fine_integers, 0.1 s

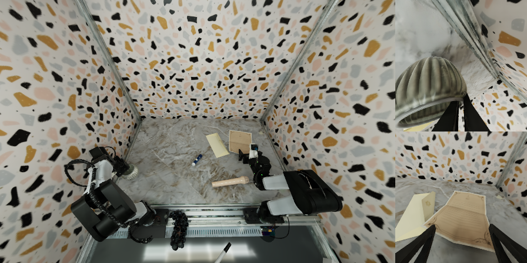R 356 -287 103, 97 2 -25, 4 -100 6, 94. L 248 485 104, 41 9 -91, 60 72 34, 8. Camera -53 60 794, 64 -2 -77, -1 -100 1
35631,-28739,10286,24659,1044,19030,9420,24840,48453,10388,9959,25690,3324,804

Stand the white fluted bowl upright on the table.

35639,-28739,10305,24653,1042,19039,9420,30099,47459,12115,11847,24013,3309,0
